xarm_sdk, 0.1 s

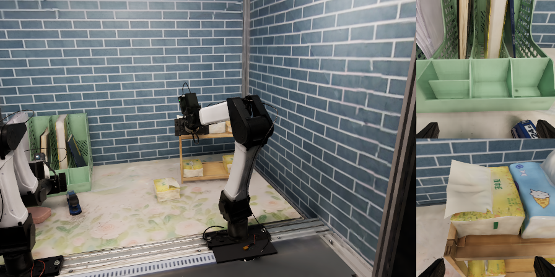R 401 -239 257, 91 -13 -38, -14 -99 2, 85. L 367 314 105, 97 7 -22, 7 -100 1, 93. Camera -765 -41 581, 93 -21 -30, -23 -97 -1
right.set_servo_cartesian([400.7, -239.2, 257.2, 177.4, -67.5, -5.6])
right.set_gripper_position(777)
left.set_servo_cartesian([366.9, 314.0, 105.0, 177.5, -77.4, 6.8])
left.set_gripper_position(850)

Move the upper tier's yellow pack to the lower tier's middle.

right.set_servo_cartesian([407.1, -239.5, 256.8, 178.2, -67.9, -6.6])
right.set_gripper_position(776)
